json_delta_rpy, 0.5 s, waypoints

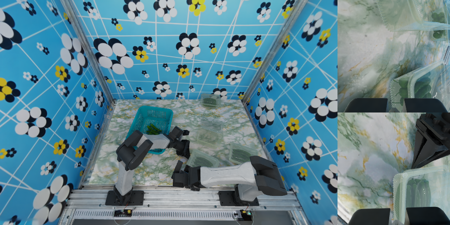R 105 -103 57, 53 -10 -84, 76 -40 52, 0. L 208 -61 23, -13 -76 -64, -39 -55 74, 0. Camera -123 60 875, 64 1 -77, 0 -100 -1

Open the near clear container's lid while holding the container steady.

{"right": {"position": {"x": 24.1, "y": -18.0, "z": 49.0}, "rotation": {"roll": -6.9, "pitch": -14.1, "yaw": -0.1}}, "left": {"position": {"x": 14.9, "y": -12.6, "z": 4.9}, "rotation": {"roll": 0.3, "pitch": -1.9, "yaw": 1.3}}}
